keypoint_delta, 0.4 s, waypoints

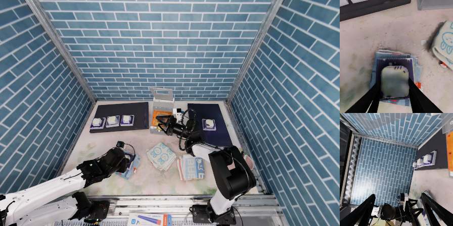R -53 561 407, -92 -7 39, 2 98 21, 93. L -256 735 263, 10 83 55, 98 0 -18, 51. Camera 800, 1 77 64, 100 -1 0

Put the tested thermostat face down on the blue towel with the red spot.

R500500500500496499500504501 L499512499456499509537499492
